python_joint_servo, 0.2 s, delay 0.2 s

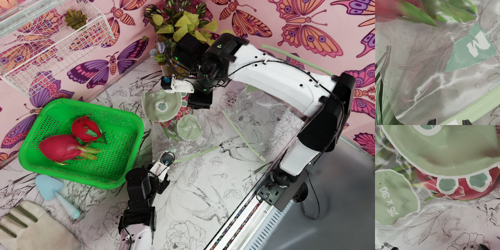R joints 7 102 96 -71 1 -33, 375 -259 178, 23 3 -97, 62 -77 12, 60. L joints -41 113 54 19 13 35, 340 -39 37, 42 -66 -62, -91 -28 -32, 19. Camera 163 7 749, 27 -29 -92, -73 -69 1
right.servo_j([0.124, 1.781, 1.667, -1.235, 0.011, -0.570])
right.gripper.move(0.060)
left.servo_j([-0.718, 1.964, 0.939, 0.327, 0.231, 0.611])
left.gripper.move(0.019)

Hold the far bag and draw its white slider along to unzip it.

left.servo_j([-0.712, 1.999, 0.986, 0.252, 0.400, 0.726])
left.gripper.move(0.015)
